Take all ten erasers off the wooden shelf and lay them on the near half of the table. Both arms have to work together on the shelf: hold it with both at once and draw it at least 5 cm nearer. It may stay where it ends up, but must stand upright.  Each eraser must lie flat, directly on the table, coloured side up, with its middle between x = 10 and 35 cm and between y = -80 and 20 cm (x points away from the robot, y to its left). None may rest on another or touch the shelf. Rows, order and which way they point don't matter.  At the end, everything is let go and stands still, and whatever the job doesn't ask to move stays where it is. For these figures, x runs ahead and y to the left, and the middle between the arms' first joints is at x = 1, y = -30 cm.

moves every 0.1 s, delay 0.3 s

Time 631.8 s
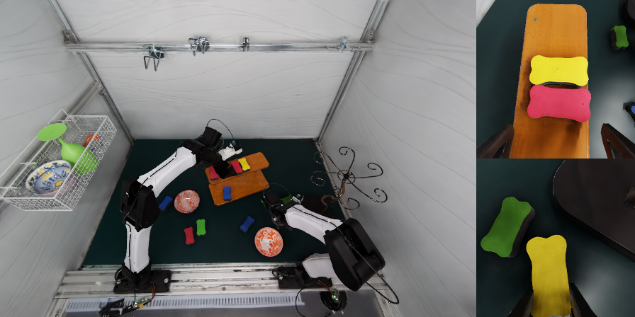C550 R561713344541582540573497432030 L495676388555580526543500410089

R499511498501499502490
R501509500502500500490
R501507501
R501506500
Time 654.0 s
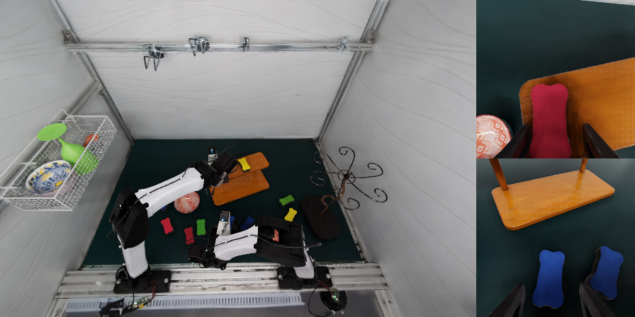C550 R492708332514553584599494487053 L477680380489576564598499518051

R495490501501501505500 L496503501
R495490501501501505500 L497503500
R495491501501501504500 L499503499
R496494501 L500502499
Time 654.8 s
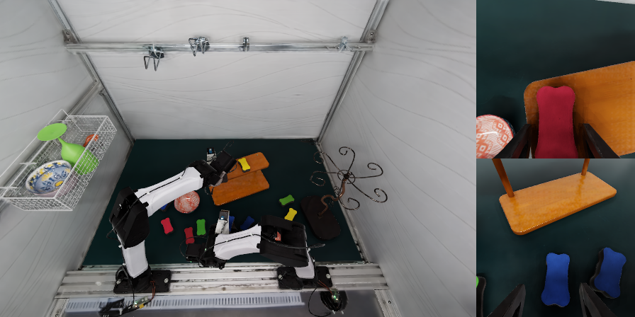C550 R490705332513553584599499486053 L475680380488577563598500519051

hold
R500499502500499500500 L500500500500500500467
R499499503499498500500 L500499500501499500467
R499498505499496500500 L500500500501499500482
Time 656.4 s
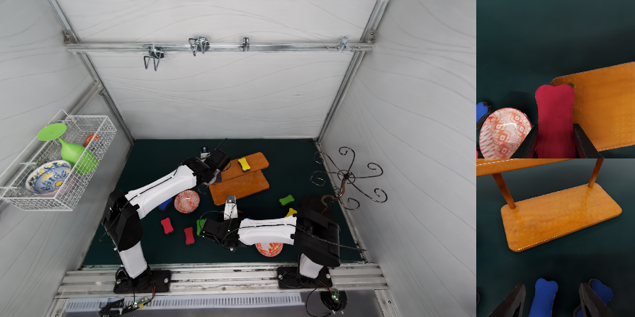C550 R497696344501560580600498500053 L464677375484579559598504520031

R502495517496488500500 L468501486504504496490
R502492519496488501500 L467500485504503496490
R500492519496487501500 L468498487505503496490
R501492519496487501500 L467500486504503497490
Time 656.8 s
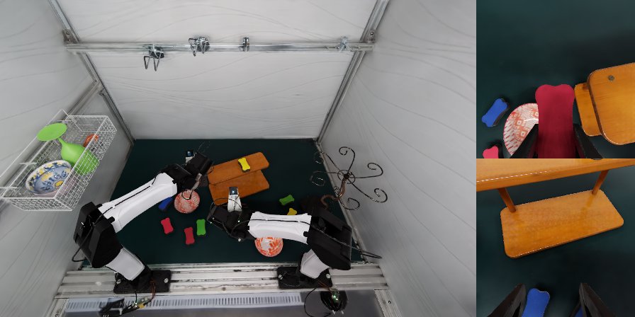C550 R501693349497564577600496508053 L452677370486579560598501521031

R497495513497489501500 L478499491504503498490
R496494513497488501500 L478501491504504498490
R497492515497488502500 L476505490504504499490
R500488520497488502500 L467509486504503499490
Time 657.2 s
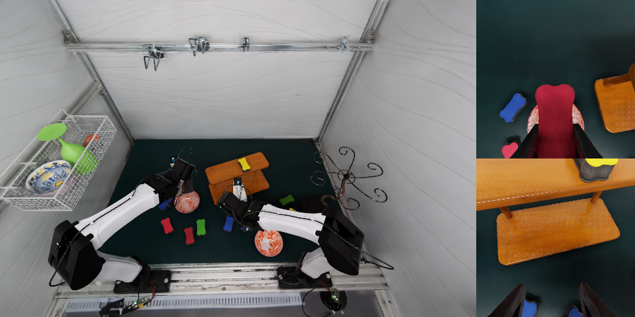C550 R505690355493567574599495514053 L440679365487579560597499522031

R496487517499490503500 L478503491504503499490
R494486516498489503500 L480504493505504499490
R496487516497488502500 L478508493505504499490
R501486519496488502500 L470514488504504499490
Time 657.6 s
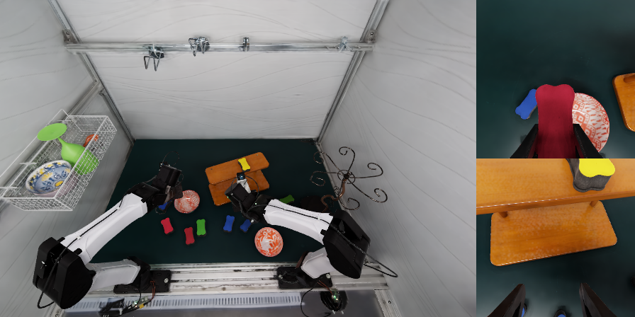C550 R508688360489570570598494520053 L429682360486579560597499524031

R499488515498490502500 L479508492504504499490
R497489512498490502500 L483507495506505499490
R497489512497489502500 L482511495506505500490
R500487516497489502500 L474518491506504500490
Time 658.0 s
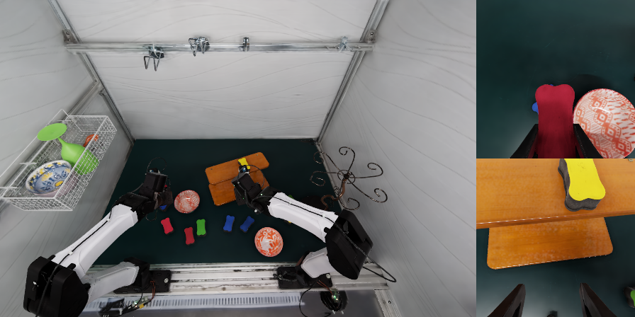C550 R511686364486574566596495527053 L419687356485578560597499525031

R499489515498491502500 L482511495505504500490
R496493513498491502500 L485510498507505500490
R495495512497491501500 L484513499507506501490
R497495516497491501500 L477520495507504501490
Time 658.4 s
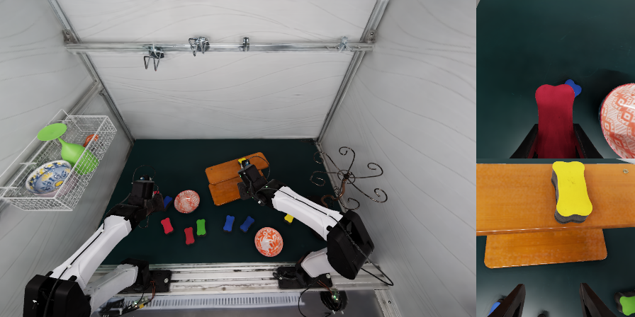C550 R514682368483576563595495532053 L410694352484578560596499527031

R498495520497492502500 L477523496507504502490
R497497520497491502500 L483521500508505502490
R494499516497492502500 L491513505509506502490
R492500515498492502500 L498510509509506502490
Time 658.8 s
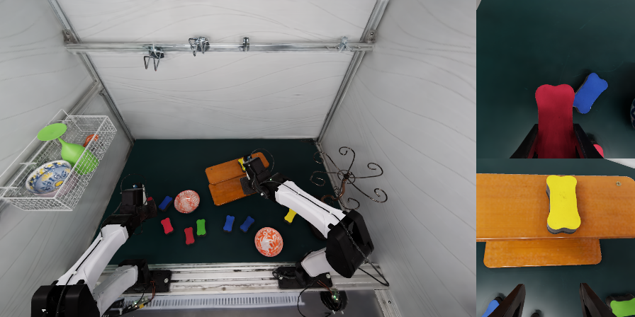C550 R516679371481577560594496535053 L402702348482579559596500529031

R491500513499493502500 L502510511508505501490
R491501514500494503500 L503512509507504501490
R492501513500495503500 L502509508506503501490
R492500514501497503500 L501504506506502501490
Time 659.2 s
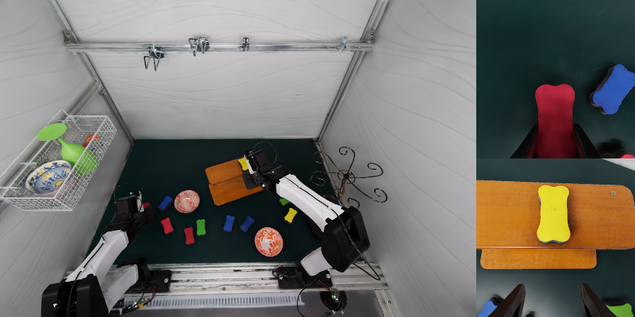C550 R517678374479579557592496538053 L399709347483578561596500528031

R492499514502498503500 L500501505505501501490
R492498515503499504500 L500502502504500501490
R492498516503499504500 L499504500
R492497517503500504500 L499506498502499500490
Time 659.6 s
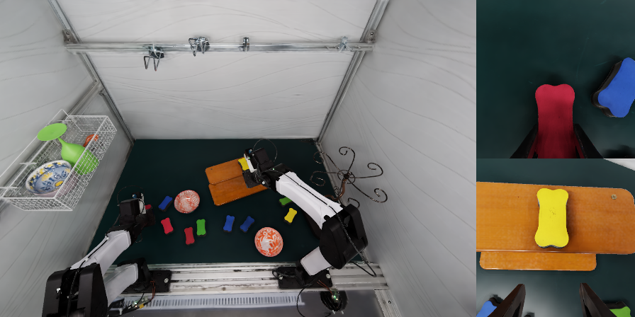C550 R517678376479580557592497539053 L399713347483577561596500528031

R492497518504500504500 L499506498501499500490
R492497517504500504500 L499504499
R492498516504500504500 L499502500503499500490
R492497515504500504500 L500500501504499501490
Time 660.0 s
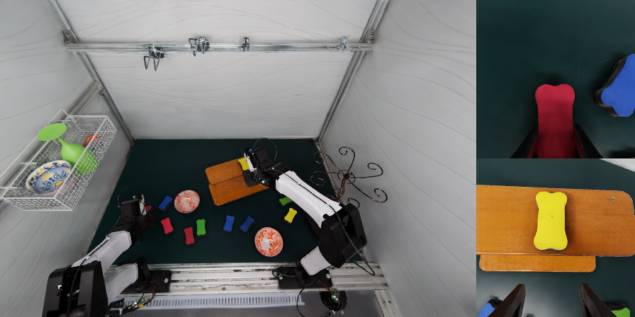C550 R517678376479579557592497539053 L399715346483579559596500528031

R492497515504500504500 L500499502504500501490
R492497515504500504500 L500498502504500501490
R492497515504500504500 L500498502503500500490
R493497513504500504500 L501498502
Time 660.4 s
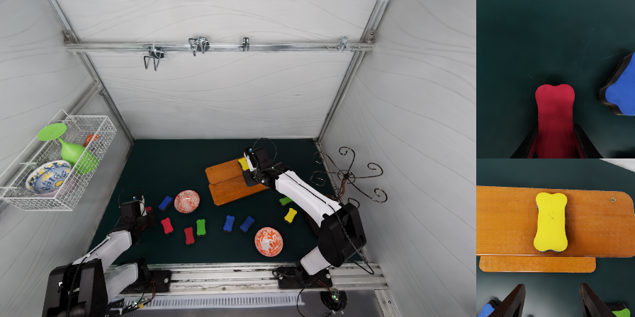C550 R517678376479580557592497539053 L398716346482579559596500529031

R495496510503499504500 L500497502
R496496506502499503500 L501497502
R497497503 L501498501
R497500500
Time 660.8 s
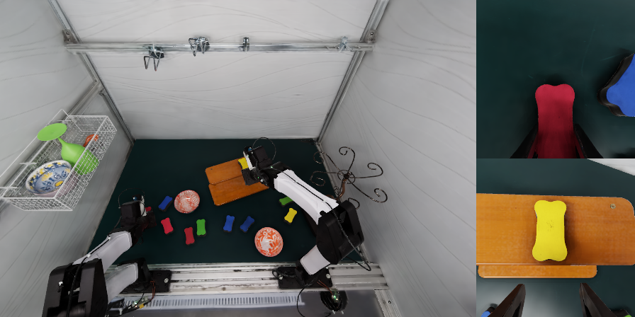C550 R516678380478578559593497538053 L398716346482578560596500529031

R498501498
R499502498
R500502498
R500502498
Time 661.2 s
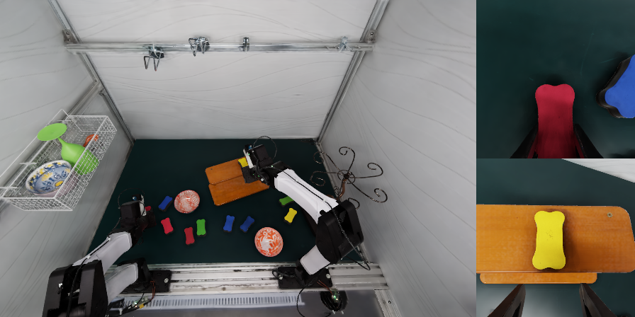C550 R515677381477576560593499538053 L398715346482577561596500529031

R500502498
R500502498
R501502499
R501502499
R501502499
R498503503 L500500499500500500523
R496504508 L500500499500500500523
R493504516 L500501498499500500516
R491501521 L501503497
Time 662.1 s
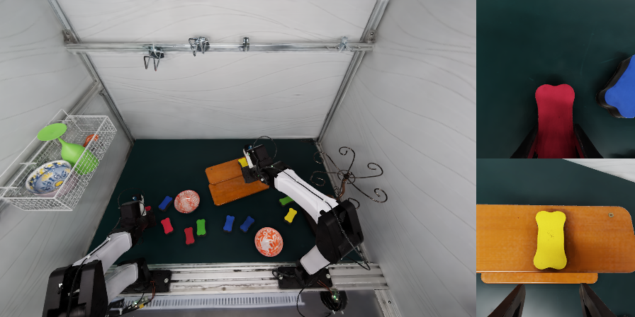C550 R515677381476576560592499538053 L398715346482577561596500529036

R490499523502500501500 L501500492496500500500
R491499522503500501500 L502497488494500499500
R493499519503499501500 L502490488495500499500
R495498516503499501500 L502485492497500500500
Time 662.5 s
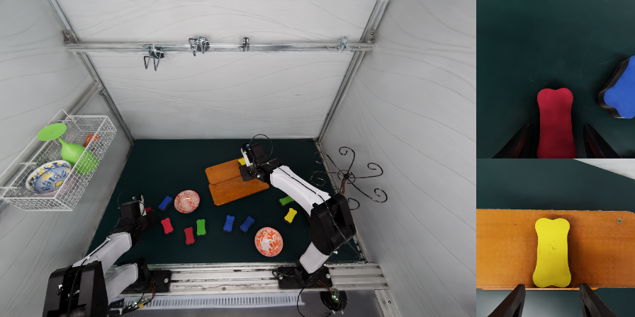C550 R512680386477578559592499538053 L398715346482577561596500529053

R497496513503500502500 L501485494
R498494510503500502500 L501491495497499500500
R499495507 L500493497497500500500
R499495506 L500493500499500500500
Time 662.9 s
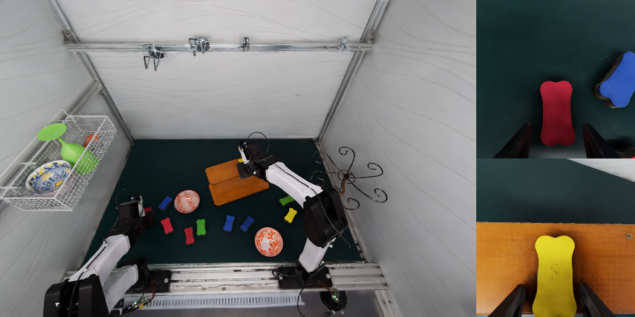C550 R511682390477578559592499538053 L399711344482578560596500529053

R500497506501500500500 L499490503
R500498505 L499488505502500501500
R501499505 L499486506503500501500
R502500503 L499488505
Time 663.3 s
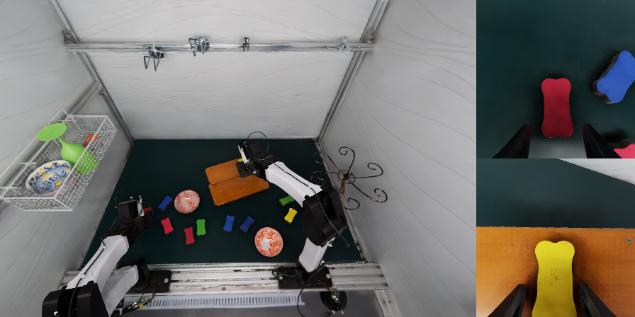C550 R510681390476577559592499538053 L399710343482579559596500529053

R502499503 L499491504
R502499503 L499493503
R502499502 L499495502
R502499502 L499494502
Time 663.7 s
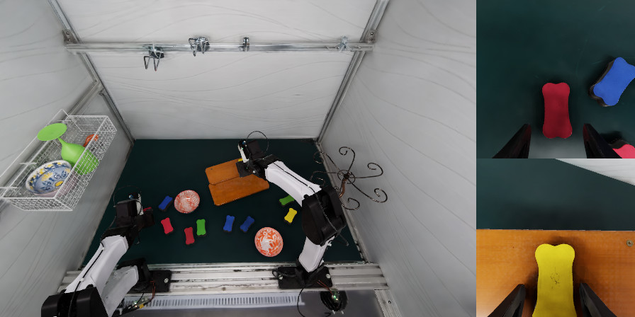C550 R510681391476577559592499538053 L399707344482577561596499529053

R501499502 L499494503
L499495503
L499497501
hold
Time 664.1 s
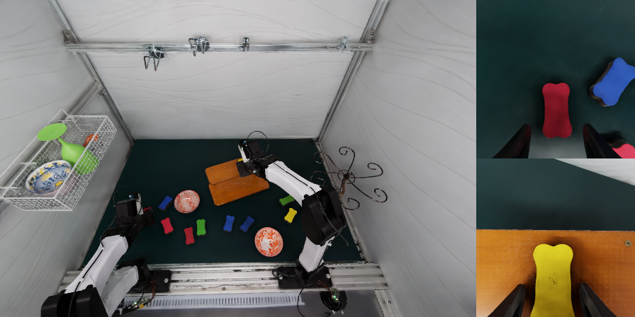C550 R510681391477577559592499538053 L399707344482577561596499529053

hold
hold
hold
hold
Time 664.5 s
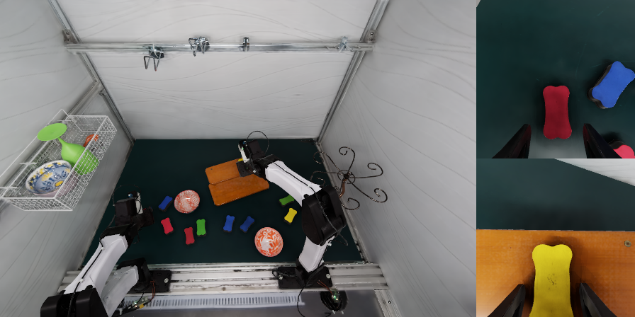C550 R510681391477577559592498538053 L399706344482577561596499529053

hold
R500500500500501500464
R500500500500501500464
R500500501500501500482
R500500500500500500489
R500500500500500500489
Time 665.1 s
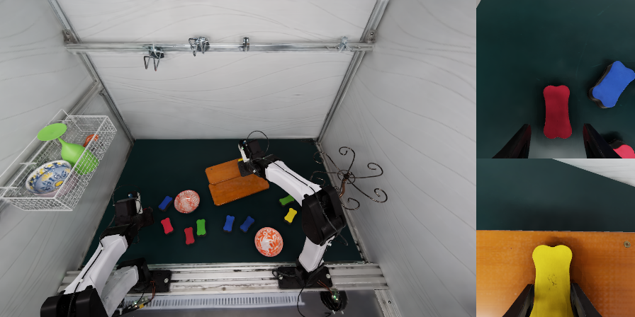C550 R510681392476577560592498538030 L399706344482577561596499530053

R500500500500500500489
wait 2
R501497497498500499490
R503494495497500498490
R504488492496501498490
R504485489496502498490
R504486478496505498490
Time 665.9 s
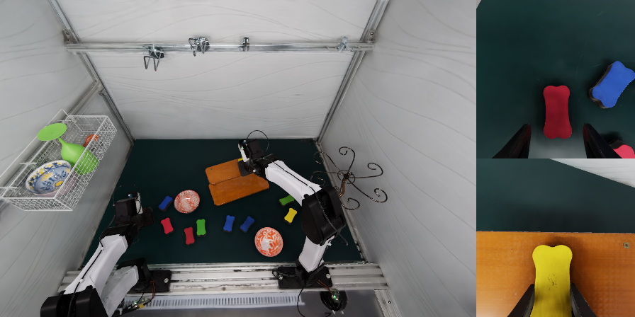C550 R510680392476577560592499538030 L399706344482577561596499530053

R503487468496509499490
R500489456497509499490
R497488449499509499490
R500493449499509498490
